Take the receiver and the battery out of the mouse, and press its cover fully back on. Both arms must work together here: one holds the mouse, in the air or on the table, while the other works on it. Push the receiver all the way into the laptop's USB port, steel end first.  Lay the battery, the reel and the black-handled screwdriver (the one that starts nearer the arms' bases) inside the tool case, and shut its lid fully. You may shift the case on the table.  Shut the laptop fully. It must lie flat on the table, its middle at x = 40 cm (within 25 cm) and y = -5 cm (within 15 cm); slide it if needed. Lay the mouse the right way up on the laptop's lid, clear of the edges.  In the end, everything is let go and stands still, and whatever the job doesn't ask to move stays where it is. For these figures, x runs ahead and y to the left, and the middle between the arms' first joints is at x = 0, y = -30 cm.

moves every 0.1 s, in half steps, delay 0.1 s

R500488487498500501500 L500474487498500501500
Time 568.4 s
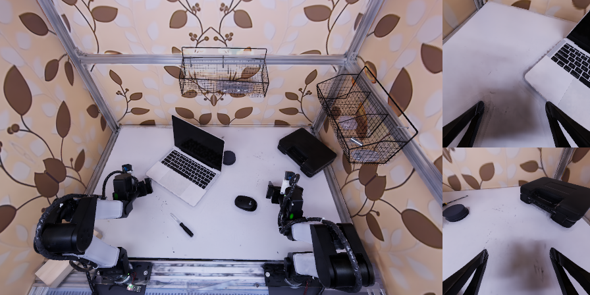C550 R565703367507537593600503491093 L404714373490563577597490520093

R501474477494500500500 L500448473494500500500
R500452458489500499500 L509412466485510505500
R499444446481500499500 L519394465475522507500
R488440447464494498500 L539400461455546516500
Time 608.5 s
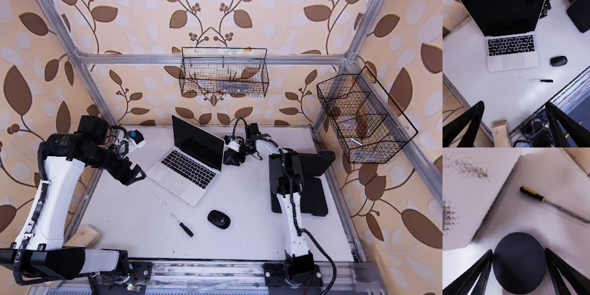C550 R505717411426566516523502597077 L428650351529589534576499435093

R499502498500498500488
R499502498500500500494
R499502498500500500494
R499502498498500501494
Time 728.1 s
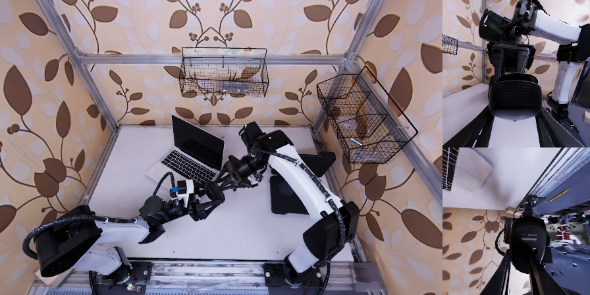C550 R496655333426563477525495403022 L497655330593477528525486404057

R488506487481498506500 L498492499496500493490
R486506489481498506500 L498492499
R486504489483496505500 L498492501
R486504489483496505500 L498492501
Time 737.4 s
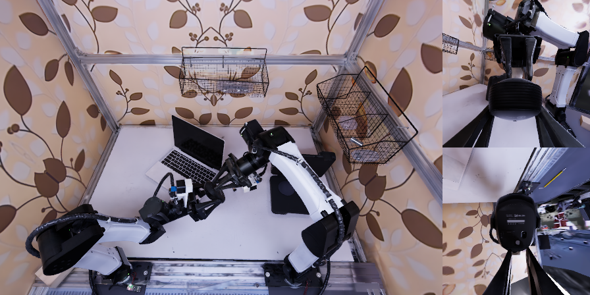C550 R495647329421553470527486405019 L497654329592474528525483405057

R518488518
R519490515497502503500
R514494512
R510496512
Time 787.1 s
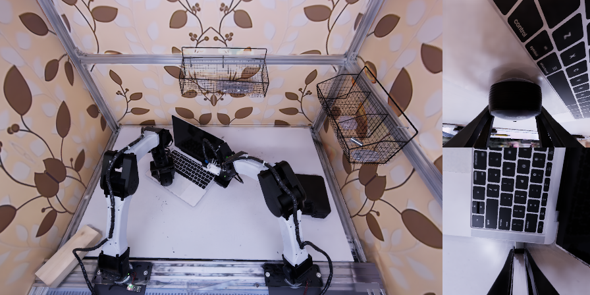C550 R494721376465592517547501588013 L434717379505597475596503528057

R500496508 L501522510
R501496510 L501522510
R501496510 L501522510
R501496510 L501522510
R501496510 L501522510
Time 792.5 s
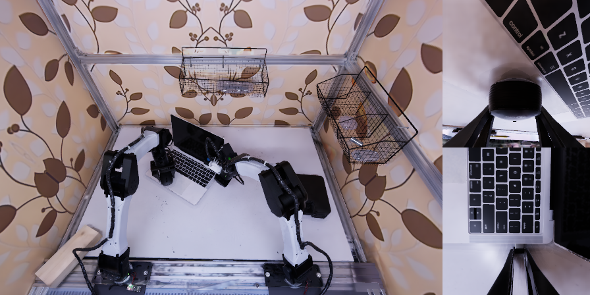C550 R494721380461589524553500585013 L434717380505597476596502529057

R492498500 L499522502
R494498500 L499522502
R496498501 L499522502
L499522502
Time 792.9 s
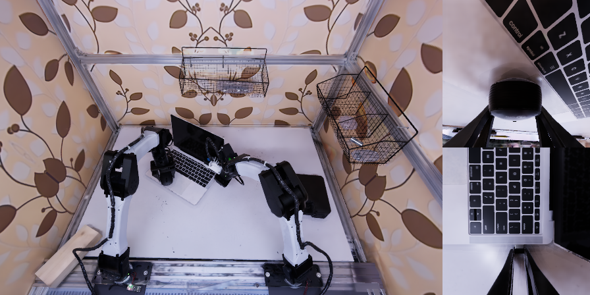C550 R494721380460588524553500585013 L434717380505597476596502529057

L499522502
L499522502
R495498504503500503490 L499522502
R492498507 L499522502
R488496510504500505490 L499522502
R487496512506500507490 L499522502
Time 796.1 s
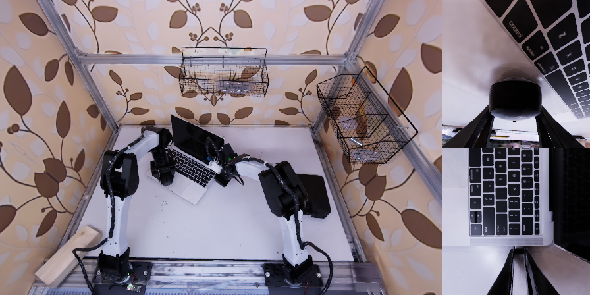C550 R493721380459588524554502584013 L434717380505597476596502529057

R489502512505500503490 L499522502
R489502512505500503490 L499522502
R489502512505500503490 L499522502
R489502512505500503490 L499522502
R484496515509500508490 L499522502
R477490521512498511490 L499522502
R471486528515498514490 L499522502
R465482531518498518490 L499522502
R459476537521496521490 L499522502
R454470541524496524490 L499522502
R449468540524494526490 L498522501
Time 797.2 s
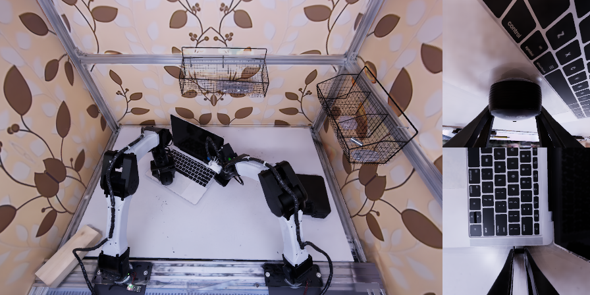C550 R493721381459588526554500584013 L434717380505597477596502529057

R449466538524492526490 L499522498
R455472526519492522490 L499522496
R465478515511494516490 L500522494
R470482505508494512490 L500522492
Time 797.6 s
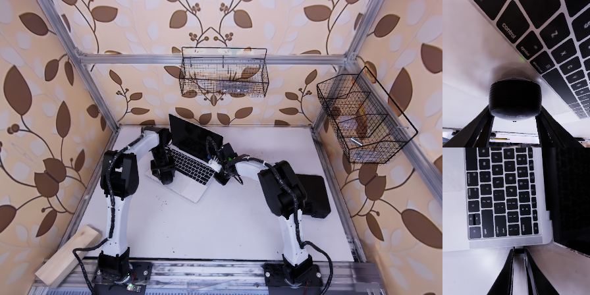C550 R493721384459586529555498583013 L434718381505598478596501528057

R475486501505494509490 L500522492
R478490496502494508490 L500522492
R479490498502494508490 L500522492
R481492493502494506490 L500522492
R486496489499496502490 L500522492
R490500486496496501490 L500522492
R494502485496496499490 L500522492
R492502486496496501490 L500522492
R492502486496496501490 L500522492
R492502486496496501490 L500522492
R492502486496496501490 L500522492
R492502486496496501490 L500522492
R492502486496496501490 L500522492
R492502486496496501490 L500522492
R494502485496496501490 L500522492
R494502485496496501490 L500522492
R494502485 L500522492
R494502487 L500522492
R494502487 L500522492
R494502487 L500522492
R494502487 L500522492
R494502487 L500522492
R494502487 L500522492
R494502487 L500522492
R494502487 L500522492
R494502487 L500522492
R494502487 L500522492
R497504497494492500490 L498524494
R497506505493488498490 L496526495
R493504506493488498490 L496528493495500504490
R492504507496488501490 L495532491493500504490
R482498516505490511490 L495534489493500504490
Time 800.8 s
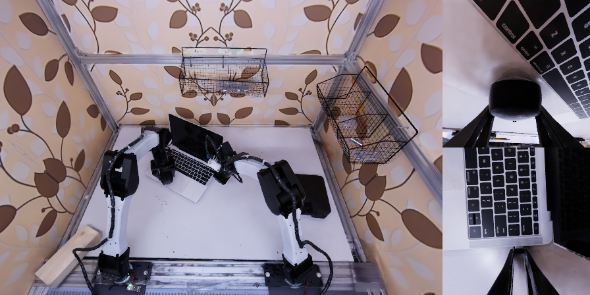C550 R493721383461588526554499584013 L434718381505598478596501528057

R473492523511490517490 L495534489491500505490
R464484532515488523490 L492546486489502505490
R451474540521488527490 L490560482485502506490
R443464546524486532490 L490562480485502506490
R435454555530484537490 L489564478486500508490
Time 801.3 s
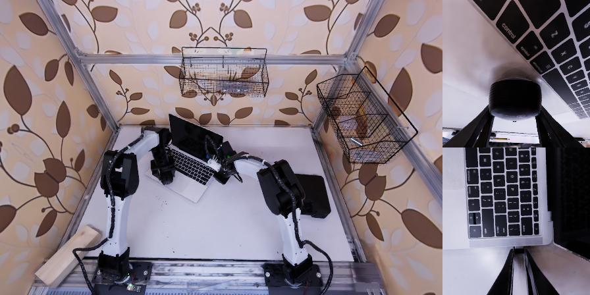C550 R493721384460588526553499585013 L434718381505597478596501528057

R435454555530486537490 L489564478486500508490
R435456555529486535490 L489564478485500506490
R435456555529486535490 L489564478485502506490
R437456554529486535490 L490564480485502506490
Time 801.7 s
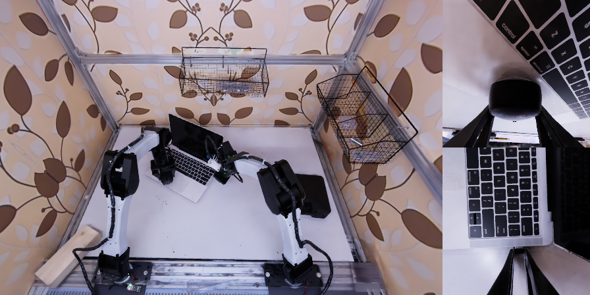C550 R493721384459588525553500585013 L434718381505597478596501528057

R447466545525488528490 L490560482487502506490
R457474538519488523490 L490556482487500506490
R464480532516490520490 L491554484489500505490
R468486526515490516490 L492552486489500505490
R472490525513492515490 L492550486489500505490
R475492522510492514490 L492548486489500505490
R478494519508492512490 L493544490491500505490
R483498513507494508490 L495538491493500504490
R486500510504494505490 L496532493495500504490
R490502509501494504490 L496528495
R490502509501494504490 L496528495
R490502509501494504490 L496528495
R490502509503494503490 L496528495
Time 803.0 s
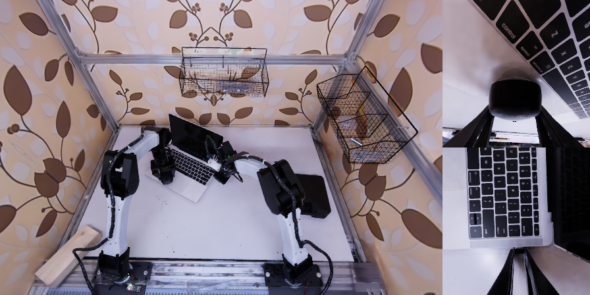C550 R493721384459588525553500585013 L434718381505597478596501528057

R490502509501494504490 L496530495
R490502509503494503490 L496528495
R490502509503496503490 L496530495
R490502507504496505490 L496528495
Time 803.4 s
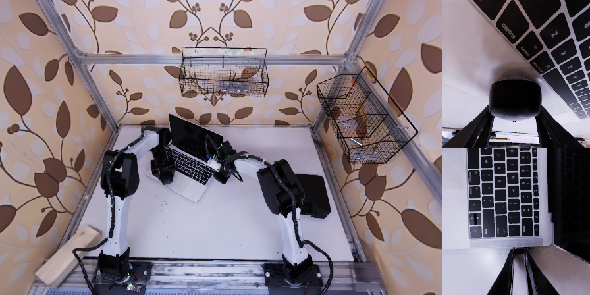C550 R493721384459588525552500585013 L434718381505597478596501528057

R490502509504496505490 L496528495
R490502509502496506490 L496530495
R490502507502496506490 L496528495
R490502507 L496530495
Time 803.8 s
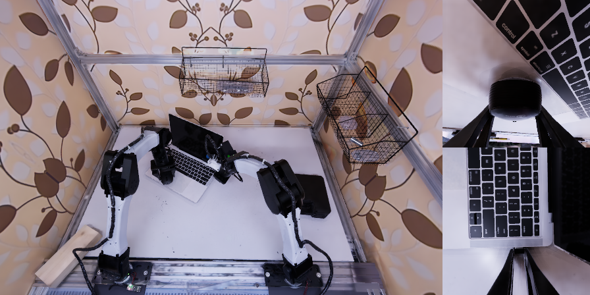C550 R493721384459588525551500586013 L434718381505597478596501528057

R490502507502498506490 L496528495
R490502507 L496528495
R482496516507496510490 L496532493493500504490
R473490523511496517490 L495536489491500505490
R462478534518494524490 L491552484489502505490
R449466544524492531490 L490566480486502508490
R437452554531490535490 L487570479484502509490
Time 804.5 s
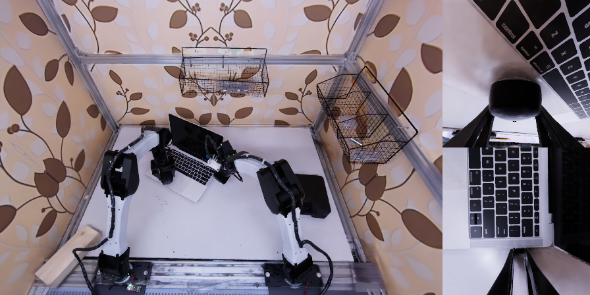C550 R492721384458588524551500586013 L434718381505597478596502528057

R425438564537488541490 L487574477484502509490
R427440563537488539490 L487574477484502509490
R426440561537490539490 L487574477484502509490
R426440561539490539490 L487574477484502509490
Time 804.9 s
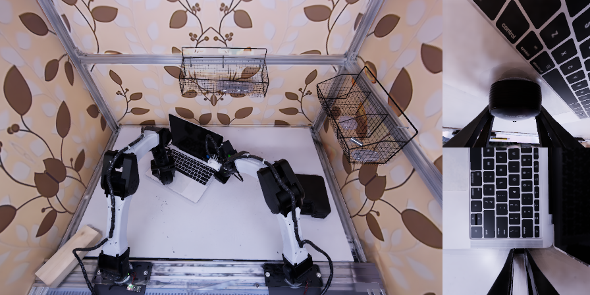C550 R492721384457587524550501586013 L434718381505597478596502528057

R428440561539490539490 L487574477484500509490
R452464543526494526490 L490564480486500508490
R476488524515498514490 L491554484489500505490
R486496515508500506490 L493540490493500504490
R497504505502500499490 L496528495497500503490
R495504506 L496528495
R495504506 L496530495
R495504506 L496530495
R495504506 L496530495
R495504506 L496530495
R495504506 L496530495
R495504506 L496530495
R495504506 L496530495
R495504506 L496530495
R495504506 L496530495
R495504506 L496530495
R495504506 L496530495
R495504506 L496530495
R486496515508500506490 L495536491493500504490
R473488523512498513490 L493542490491500505490
R460476535521496521490 L491556484487502506490
R447462545527494527490 L488570481486502508490
R434446557534492536490 L487574477484502509490
R418430568542490544490 L486580475482502510490
R420430568542490544490 L486580475482502510490
R420430568542490542490 L486578475482502510490
R420430568542490542490 L486578475482502510490
R420430568542490542490 L486578475482500510490
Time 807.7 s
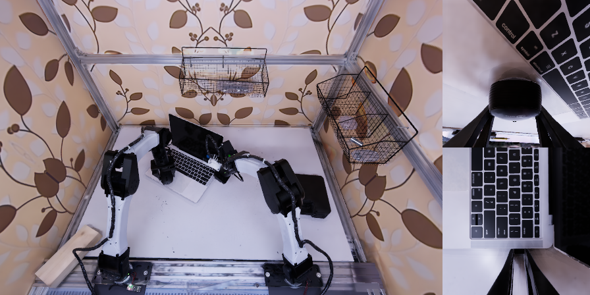C550 R492721384457587524550501587013 L434718381505597478596502528057

R447458547527494527490 L488566481486500508490
R474486524514498512490 L492554486489500505490
R487496512507500504490 L493536492493500504490
R499504502499502496490 L498518499499500502490
R499504502 L498518499
R499504502 L498520499
R499504502 L497520497
R499504502 L497520497
R499504502 L498520499
R499504502 L498520499
R499504502 L497520497
R499504502 L498520499
R499504502 L497520497
R499504502 L497520497
R499504502 L497520497
R499504502 L498520499
R499504502 L498520499
R499504502502502499514 L497520497
R499504502502502499508 L497520497
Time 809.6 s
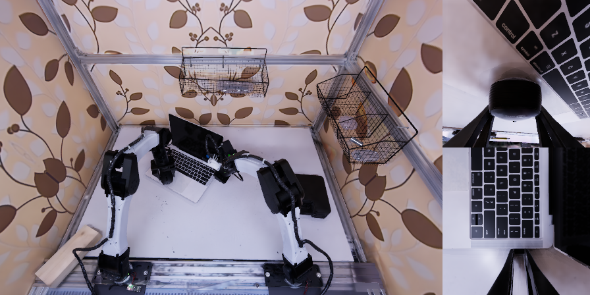C550 R492721384457587523550501587014 L434718381505597478596502528057

R499504502502502499506 L498520499
R503504510 L497520497
R502504508 L497520497
R502504508 L498520499
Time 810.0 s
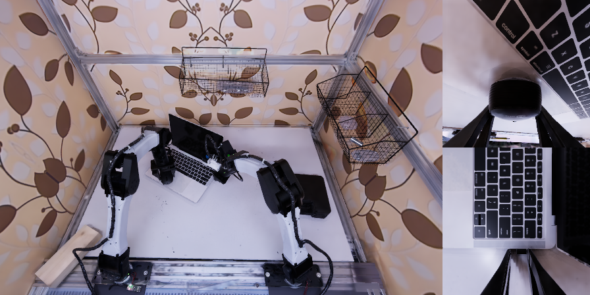C550 R492721383457587522549502587021 L434718381505597478596502528057

R502504508 L498520499
R502504508 L497520497
R502504508 L498520499
R502504508 L498520499
R502506508 L497520497
R502504508 L498520499
R502504508 L497520497
R502504508 L497520497
R502504508 L498520499
R502504508 L498520499
R502504508 L497520497
R502504508 L497520497
R502504508 L497520497
R502504508 L497520497
R511500503 L497500497
R520494498 L498478494
R537460483502502499500 L491456497498490501490
R554426470500502500500 L484432501502480499490
R569370467505502517540 L437426492504440499490
R592342464507508531540 L391424472501404498490
R613362473506514536538 L352424446499376496490
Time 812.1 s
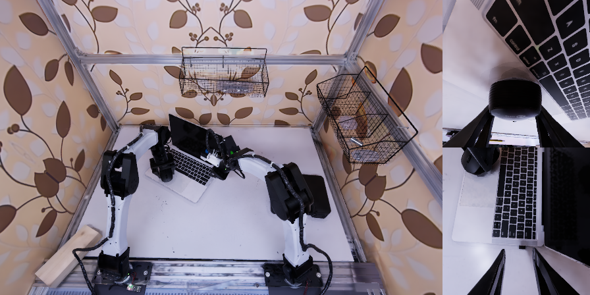C550 R489698381440575529543500590060 L428717382508598480589502546057

R619390494506518536516 L347418435503366495490
R590424536506514534509 L393424434503396495490
R563444573506510534500 L435436436501430496490
R552480578500512521500 L479448456500462494490
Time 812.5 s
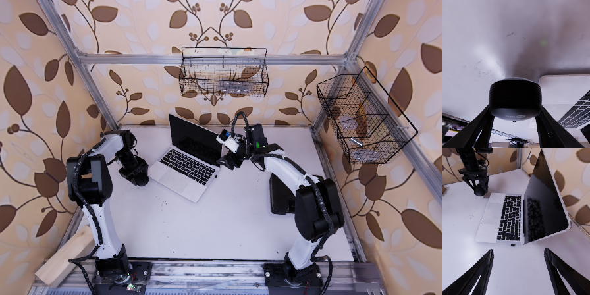C550 R499672387423550539544497590076 L403711373515598487549504587057

R556508575492518509500 L504456470500482494490
R557540544480522497500 L510454478502490493490
R557556525475524493500 L511452480502494493490
R556562513472524490500 L510452478500494494490
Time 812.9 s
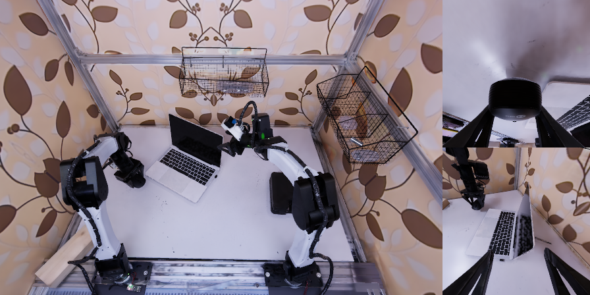C550 R499665395418539541542493591076 L403712372516598488545503589057

R557564510471524488500 L510450476500494494490
R559568510471524486500 L508454477499496496490
R560568511471524486500 L506466477
R552566507471522486500 L503484480495498497490
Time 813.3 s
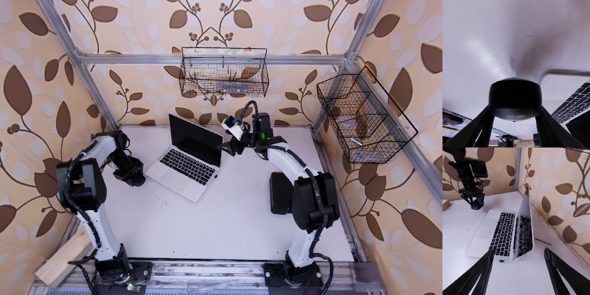C550 R500665396418539541543495590076 L404706370518598491543500590057

R540562503475520487500 L500498487495498497490
R524548495480512489500 L498502494
R512534490487508491500 L499504498
R506520492492504494500 L500504500
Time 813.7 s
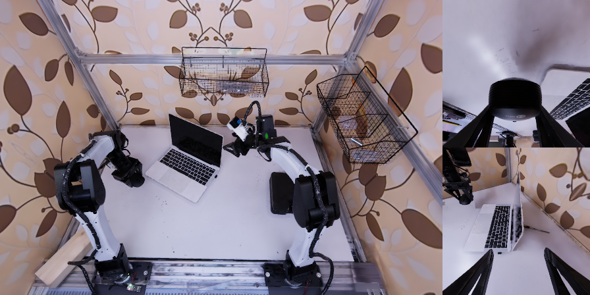C550 R506672397424547544550501586076 L404705369519597489542502591057

R503512495
R499502496
R495496497
R495494497
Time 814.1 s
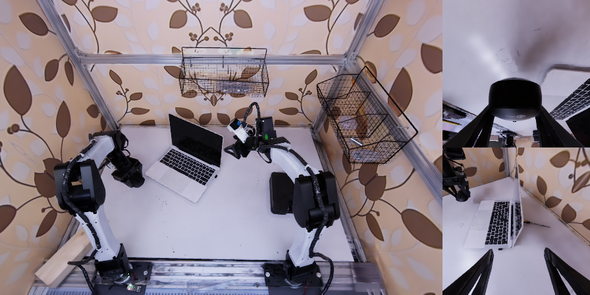C550 R507674397425550544552502586076 L404706368519597489542502591057

R496494499
R496494499
R496492499
R496494499
R498494499
R498494501
R500494500
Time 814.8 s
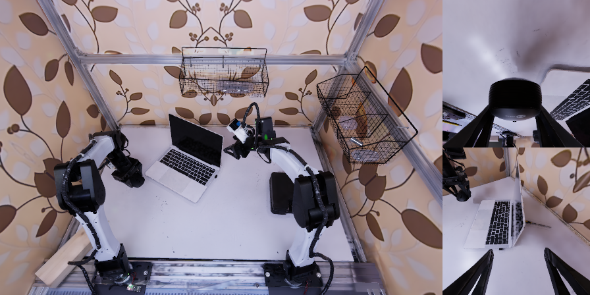C550 R506674396425550544551502586076 L404706369519598489542502591057

R498492501
R500492500
R479492513
R455492524
R436492538
R431496550501502502500
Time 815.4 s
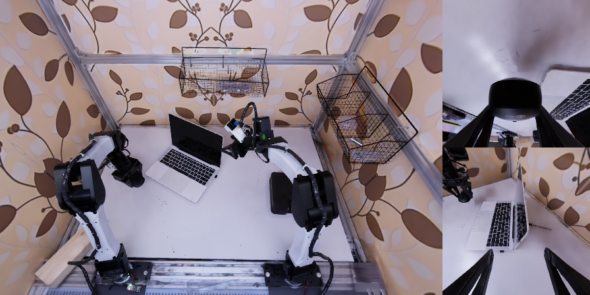C550 R500672397423549542549501587076 L404706369519598489542502591057

R445500541
R455502530500506500500
R466496504500506500500
R469492488500506500500
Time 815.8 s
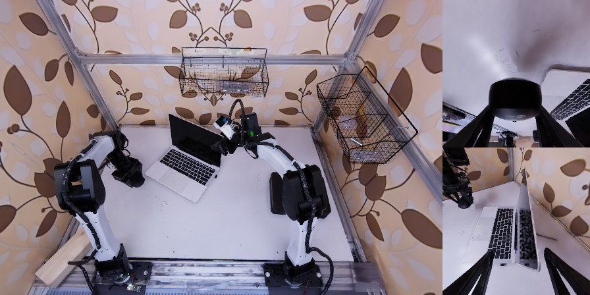C550 R491673400423548541548502588076 L404706369519598489542502591057

R469494465500508500500
R467496445499508498500
R475490451500506500500
R466496441
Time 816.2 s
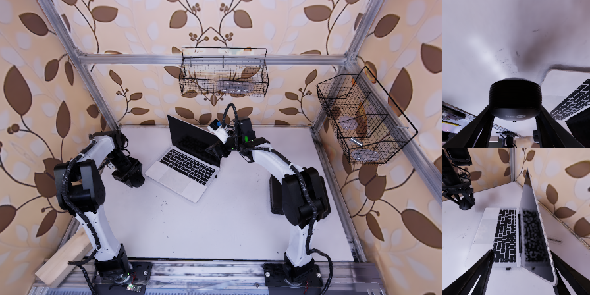C550 R486673394424549543549500587076 L404706369519598489542502591057

R461504439496502499500
R467504445
R461514439493502498500
R458524435493502496500
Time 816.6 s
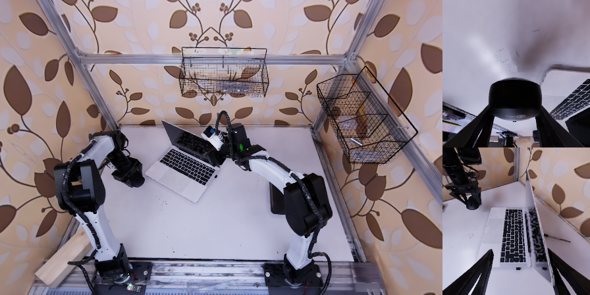C550 R481673386425549544550499586076 L404706369519598489542502591057

R463524444493502496500
R460534441490500495500
R460540443492502494500
R471536452492502494500
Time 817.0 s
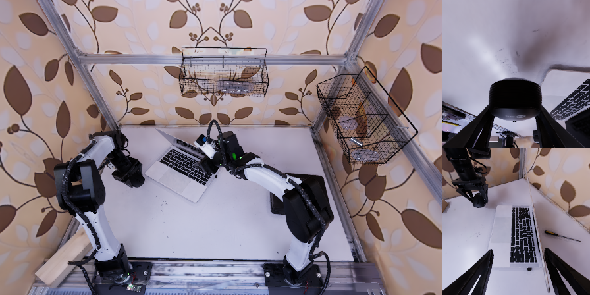C550 R475677378426551543550499587076 L404706369519598489542502591057

R466542448489502493500
R466544448489504493500
R472538456491504492500
R467548453491504490500
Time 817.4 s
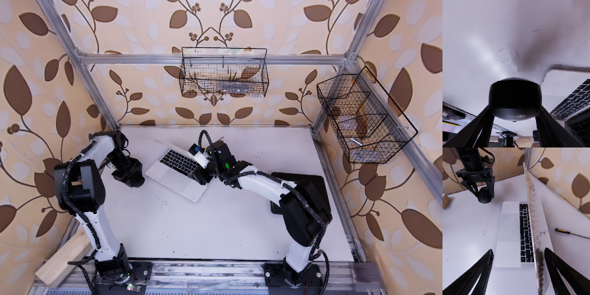C550 R469683369428555541549500587076 L404706369519598489542502591057

R464552456491504490500
R471548465491504490500
R466564462488502489500
R466578464488504487500
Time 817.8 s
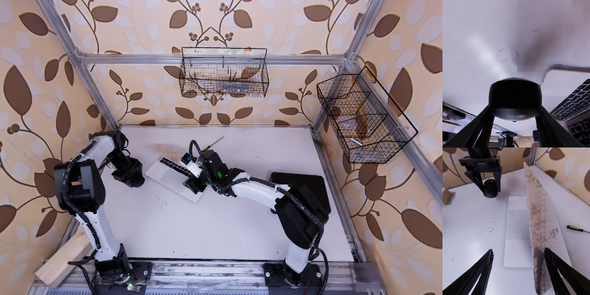C550 R464688363430559540549499587076 L404706369519598489542502591057

R473572473490504486500
R474582474489504484500
R475584478489504483500
R477582486489506484500
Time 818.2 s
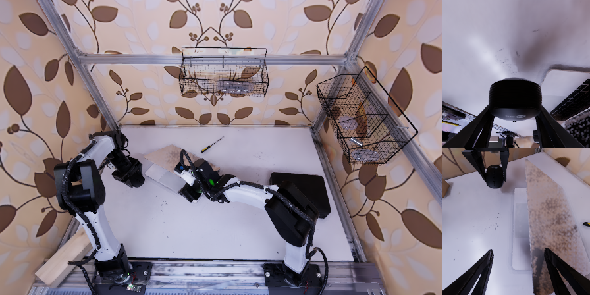C550 R459697358433565537549500587076 L404706369519598489542502591057

R481574491489506484500
R486554502492506488500
R488542508495506491500
R492538509495506491500
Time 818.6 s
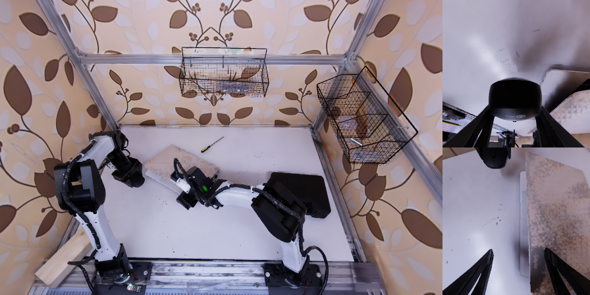C550 R456706356437570534548501588076 L404706369519598489542502591057

R495542506495506491500
R495544506495506491500
R495542506495506491500
R496540507498506492500
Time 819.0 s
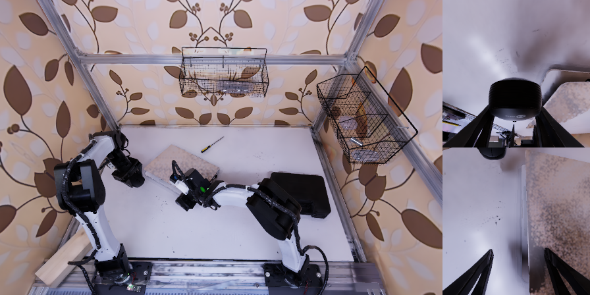C550 R455711355439572533548501587076 L404706369519598489542502591057

R497536509498506492500
R497530509498504494500
R495530510498504494500
R495530510498504494500
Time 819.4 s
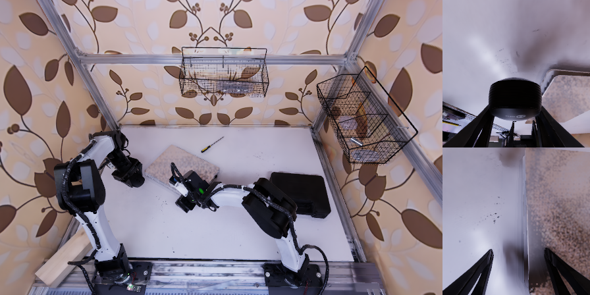C550 R455715355440574532549501587076 L404706369519598489542502591057

R495530510498504494500
R497526509498504494500
R498520509499504496500
R498514509499504496500
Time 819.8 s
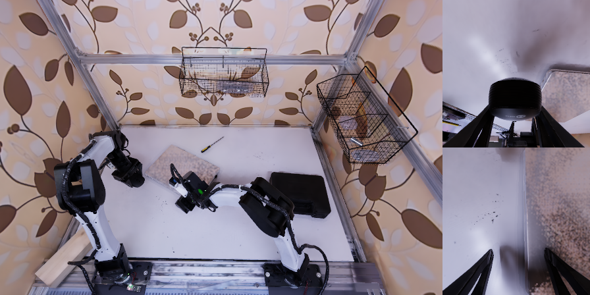C550 R455717355441574531549501587076 L404706369519598489542502591057

R498514509499504496500
R498514509501506496500
R498514509501506496500
R500514506499504496500
R503512503
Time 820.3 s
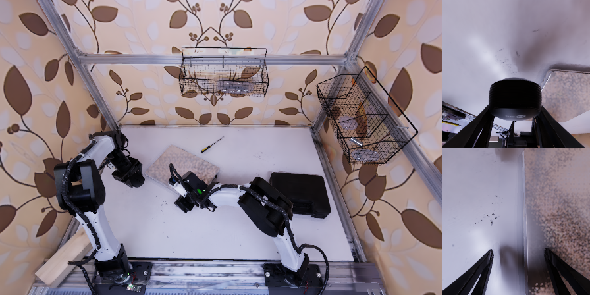C550 R454717356441574533550501587076 L404706369519598489542502591057

R506512500
R508512500
R508512498
R508512498
R508512498
R508512498
R508512498
R508512498
R508512498
R507510496
R507510496
R512488492
R517464489496500495500
R527432486496500495500
